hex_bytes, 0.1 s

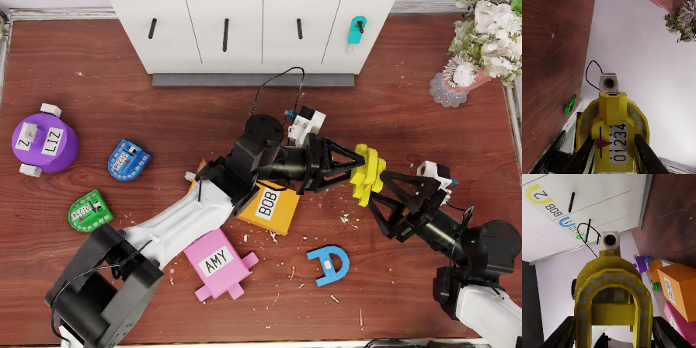R 205 699 152, -79 3 62, -18 94 -28, 66. L 161 697 186, 99 16 -1, 16 -95 27, 34. Camera 859, 1 97 24, 100 -1 0

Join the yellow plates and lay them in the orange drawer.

8138048047E68127FA56B7F67FF8018027F7802FFF
